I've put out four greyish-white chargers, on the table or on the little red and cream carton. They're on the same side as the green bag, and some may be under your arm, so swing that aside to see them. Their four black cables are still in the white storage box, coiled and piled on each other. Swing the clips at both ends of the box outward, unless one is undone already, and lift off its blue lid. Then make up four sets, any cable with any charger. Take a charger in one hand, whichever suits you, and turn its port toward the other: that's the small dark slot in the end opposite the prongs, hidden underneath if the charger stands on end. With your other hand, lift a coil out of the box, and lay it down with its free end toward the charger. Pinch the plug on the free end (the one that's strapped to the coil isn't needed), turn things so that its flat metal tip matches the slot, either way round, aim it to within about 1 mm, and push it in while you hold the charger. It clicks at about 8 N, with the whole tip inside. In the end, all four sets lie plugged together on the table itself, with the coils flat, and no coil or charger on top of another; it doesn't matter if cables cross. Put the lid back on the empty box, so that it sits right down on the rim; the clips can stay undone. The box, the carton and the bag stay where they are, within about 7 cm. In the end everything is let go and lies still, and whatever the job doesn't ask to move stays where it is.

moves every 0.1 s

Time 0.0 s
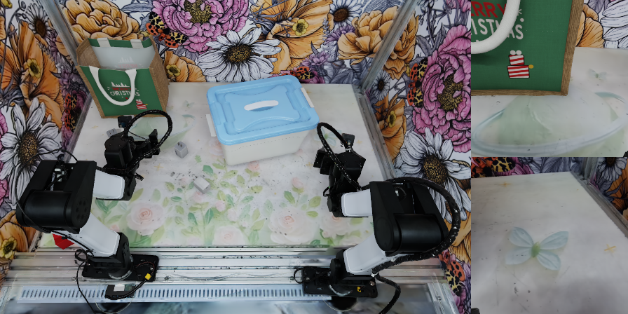C557 R588690377525531592597493475095 L424685389500525597600494501095

R494483495495496500460 L518490503498507502460
R488466490489492500460 L535480505496515504460
R484449489486489500464 L550468508495521506470
R481447490482487499484 L556460511496524507489
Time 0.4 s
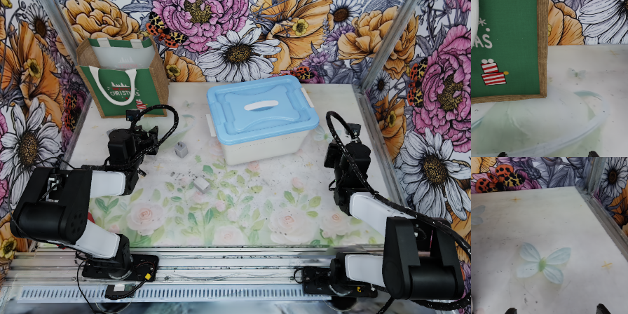C557 R585673376521531593598493481044 L433679391511527596599497490048

R480474491475486499492 L554469507494524507494
R480497491471486499500 L550481503491522508500
R482507492473488500500 L542489500490519507500
R483501498476488500500 L541485500492520506500
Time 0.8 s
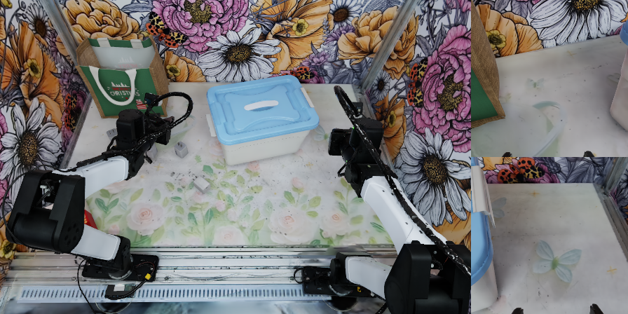C557 R581663377511547588599491493040 L448671394528535590595502470045

R483493505479488501500 L543482501494520506500
R484489508482489501500 L540483501495519505500
R484487513484489501500 L544486501495520505500
R484489517483489502500 L544490501494521504500
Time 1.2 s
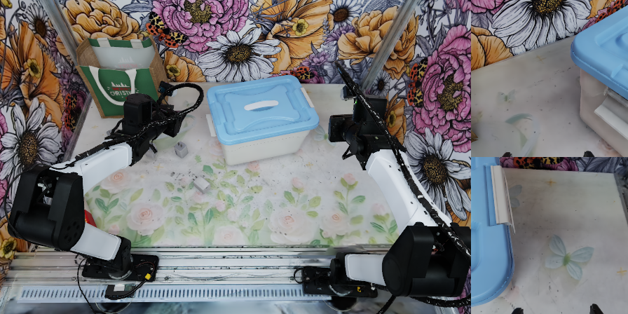C557 R577657383503559581600491503040 L459665395541540582589504454045

R486491517485489502500 L541491501495520504500
R486493521485489502500 L541488501496520503500
R486495523486489503500 L542487500497520503500
R487494528486490503500 L542486500497520503500
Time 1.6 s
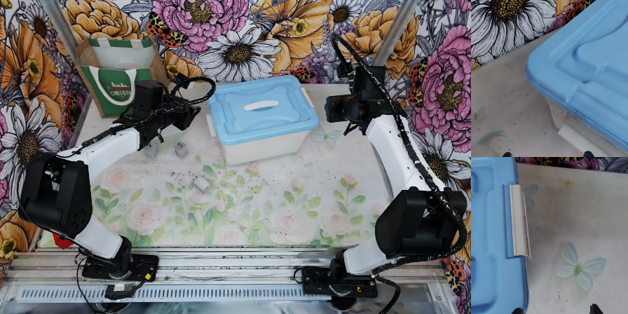C557 R574653394494568573599494513040 L470662398553544572579505439045

R487495529486490503500 L544486500497521503500
R487494528486490503500 L543488499497521503500
R487494527486490503500 L542489499496520503500
R490500512488492502500 L545491498496522502500
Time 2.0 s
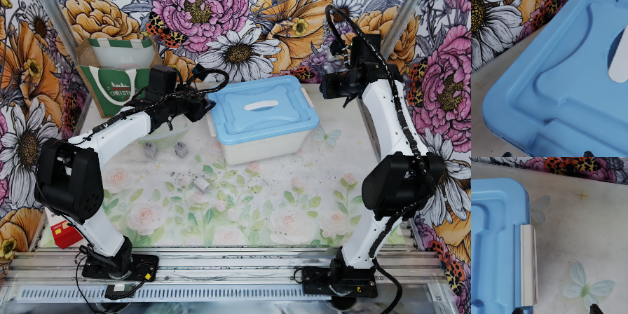C557 R571648408487573567598498521040 L483658400563548561567505426045

R493507497490495502500 L548491498496523501500
R495510486491496501500 L542493497497521500500
R496505489495497501500 L543494496496521500500
R497502493497498501500 L541494495496521500500
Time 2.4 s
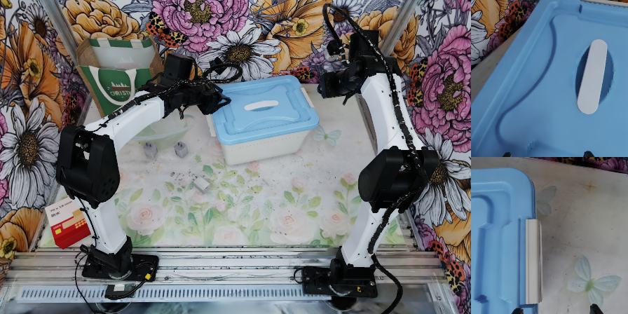C557 R570650406485577562597500523040 L495656402572550547553503415045

R497501495 L541493496497520500500
R498500496 L529496492498516500500
R499499498 L524498491497514500500
R500498499 L521498492497513500500
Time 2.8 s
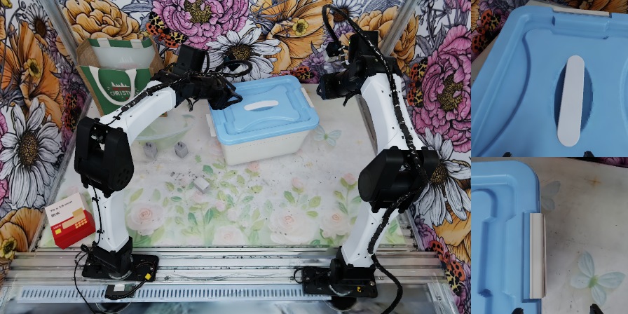C557 R569651405484579560597501524040 L503655403578551537542502409045

R500497500 L522496496498512499500
R500497501 L521497494498511499500
R500497501 L518498492498510499500
R500497501 L516498493498510499500
